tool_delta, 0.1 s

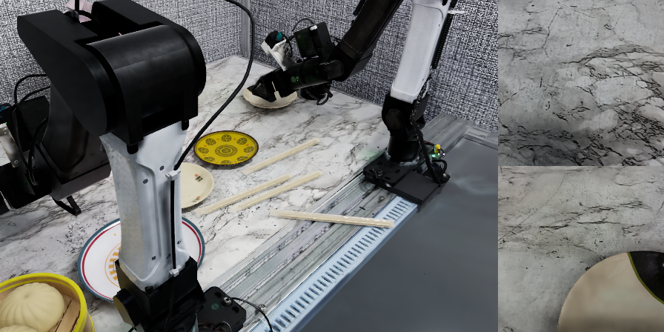R 50 433 1005, -65 45 61, 67 -6 74, 94. L -384 415 563, -69 49 53, 62 3 78, 94. Camera 516, 0 57 82, 100 0 0

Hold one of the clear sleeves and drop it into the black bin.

L494507497495497507500
